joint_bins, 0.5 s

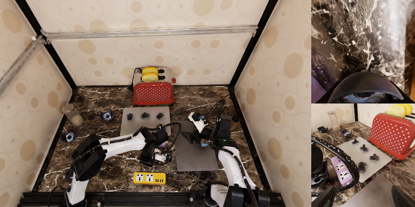R joints -10 62 32 -9 -56 -32, 294 -218 180, 59 73 -34, 77 -63 -2, 86. L joints -61 120 86 -56 0 50, 200 -25 19, -1 1 -100, -94 33 1, 72. Camera -110 -72 903, 61 0 -79, -4 -100 -3

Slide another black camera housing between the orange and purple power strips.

128 128 127 130 128 129 239 128 128 128 126 127 129 183
